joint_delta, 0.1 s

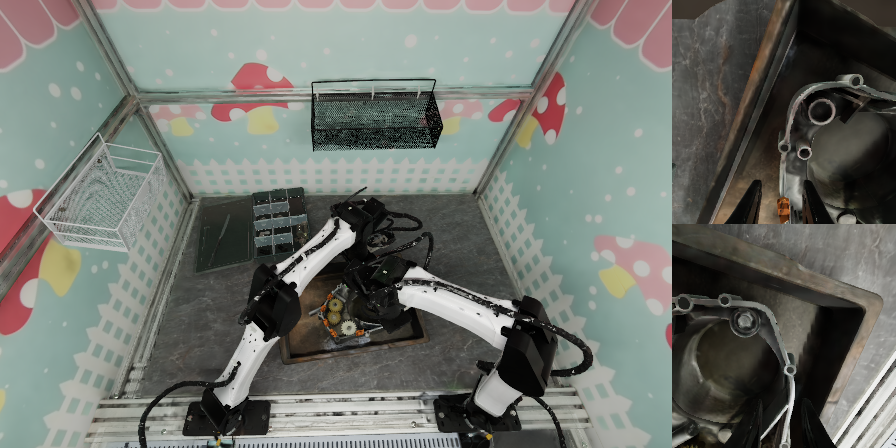R joints 52 98 81 -77 12 117, 206 -98 128, 11 -20 -97, -90 -44 -2, 27. L joints -42 136 135 -81 3 18, 357 -27 126, 8 -14 -99, -86 -51 0, 27. Camera -86 55 886, 62 -2 -79, -1 -100 1

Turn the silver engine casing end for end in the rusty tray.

R500499499482502500499 L500497506495500500501
